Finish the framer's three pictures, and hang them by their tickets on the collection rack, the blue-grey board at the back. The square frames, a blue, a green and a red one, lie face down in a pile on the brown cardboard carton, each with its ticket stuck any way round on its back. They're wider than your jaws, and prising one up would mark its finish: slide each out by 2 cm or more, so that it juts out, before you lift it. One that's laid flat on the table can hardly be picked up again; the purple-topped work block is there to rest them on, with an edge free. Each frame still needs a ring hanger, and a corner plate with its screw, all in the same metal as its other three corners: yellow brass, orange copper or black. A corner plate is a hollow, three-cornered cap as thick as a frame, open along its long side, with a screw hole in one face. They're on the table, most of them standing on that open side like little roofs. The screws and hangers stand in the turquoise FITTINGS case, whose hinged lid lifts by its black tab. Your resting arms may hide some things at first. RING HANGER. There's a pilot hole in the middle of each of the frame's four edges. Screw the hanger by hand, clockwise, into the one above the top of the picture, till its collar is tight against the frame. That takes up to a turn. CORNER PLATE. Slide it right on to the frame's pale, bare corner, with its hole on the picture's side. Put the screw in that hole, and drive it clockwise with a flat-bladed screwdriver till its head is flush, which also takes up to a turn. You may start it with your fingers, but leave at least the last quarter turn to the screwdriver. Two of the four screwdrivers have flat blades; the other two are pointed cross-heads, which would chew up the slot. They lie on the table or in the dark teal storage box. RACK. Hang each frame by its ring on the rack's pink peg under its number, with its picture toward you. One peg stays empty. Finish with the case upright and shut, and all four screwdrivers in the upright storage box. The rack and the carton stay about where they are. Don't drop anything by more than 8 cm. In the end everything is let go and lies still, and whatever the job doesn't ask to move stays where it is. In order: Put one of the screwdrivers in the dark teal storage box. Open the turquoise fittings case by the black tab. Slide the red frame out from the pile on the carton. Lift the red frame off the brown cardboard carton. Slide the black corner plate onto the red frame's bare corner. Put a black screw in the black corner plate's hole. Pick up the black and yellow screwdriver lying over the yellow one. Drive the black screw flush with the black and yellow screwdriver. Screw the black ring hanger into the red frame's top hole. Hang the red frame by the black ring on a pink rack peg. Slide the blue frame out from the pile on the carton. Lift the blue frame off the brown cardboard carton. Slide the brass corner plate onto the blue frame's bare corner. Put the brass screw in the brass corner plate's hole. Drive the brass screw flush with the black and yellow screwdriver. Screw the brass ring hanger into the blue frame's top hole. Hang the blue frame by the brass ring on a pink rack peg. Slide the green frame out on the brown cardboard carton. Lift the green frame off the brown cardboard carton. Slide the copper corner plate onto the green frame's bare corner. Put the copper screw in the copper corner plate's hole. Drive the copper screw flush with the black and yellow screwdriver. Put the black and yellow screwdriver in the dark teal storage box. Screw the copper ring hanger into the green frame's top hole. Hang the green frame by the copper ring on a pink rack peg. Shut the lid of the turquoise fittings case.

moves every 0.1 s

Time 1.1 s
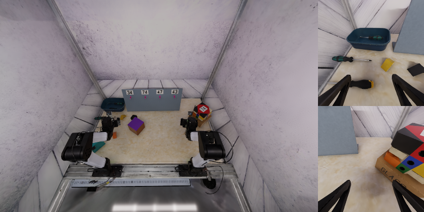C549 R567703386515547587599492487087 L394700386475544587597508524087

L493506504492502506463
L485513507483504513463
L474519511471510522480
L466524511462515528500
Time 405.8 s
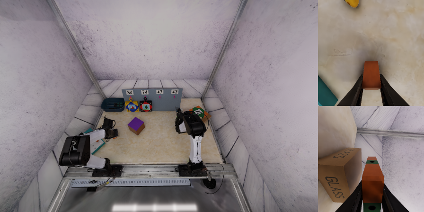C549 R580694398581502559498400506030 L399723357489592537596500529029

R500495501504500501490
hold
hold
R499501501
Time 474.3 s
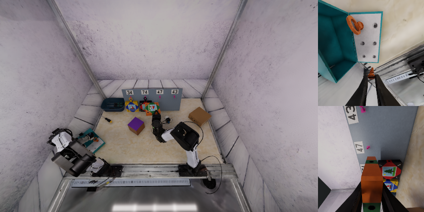C549 R495679390495501600488599498030 L361700316494600504580507441014

L503494498
L502494499
L501494500
L501494500
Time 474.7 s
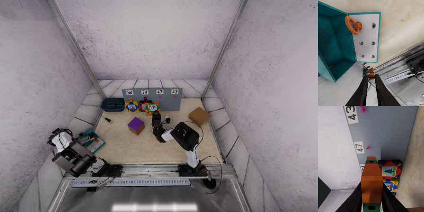C549 R495679390495501600488599498030 L362699316494600504580507441014

L500496500
L500498501
hold
hold
hold
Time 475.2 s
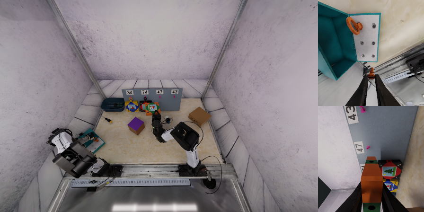C549 R495679390495501600488599498030 L362698316494600504580508441014

R494503494496492495490 L512497512501490495490
R489506488492485490490 L525495524502480490490
R488506480489479487490 L547490536500466484490
R488506475488477485490 L563489539497454478490
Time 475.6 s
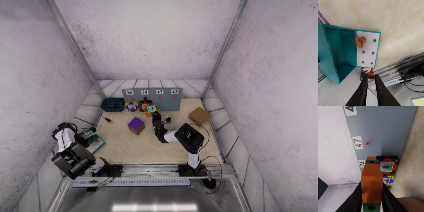C549 R493678386483507598494599492030 L370695325500600507588503453014

R489512471487477483490 L574486534491445475490
R489519470486477481490 L578483528487439475490
R491523468485477481490 L579481521483439478490
R492523467486478481490 L579481518480441480490
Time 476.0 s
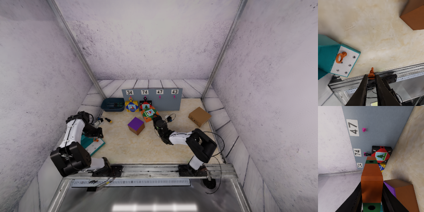C549 R491678377464520591509598482030 L394688337518598504598482498014

R494521464487479482490 L579481514478444482490
R494520463488479482490 L578482513476445484490
R494521461488478482490 L579483510474447486490
R494522460488478482490 L580484509471448488490
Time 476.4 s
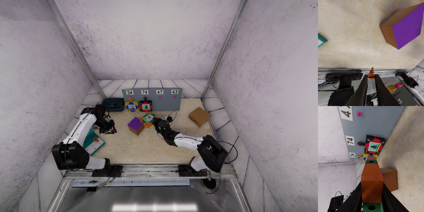C549 R491679367451534580525594476030 L421681342533594498585471543014

R494524460488478482490 L583486504468450490490
R494526459488478482490 L584488501466451492490
R493527459488478482490 L584490493464454496490
R492526460489478483490 L583491489463457499490
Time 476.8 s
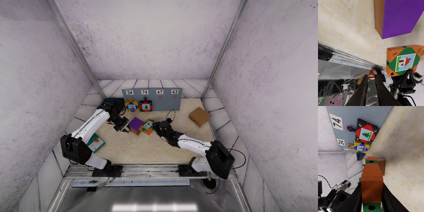C549 R490683357443549566543586473030 L449676340544589485560484578014

R492522466490481486490 L575494485466464502490
R492518471492483489490 L567497483469470504490
R492511480494488492490 L549500485476479505490
R491505486496490495490 L536502489483486505490
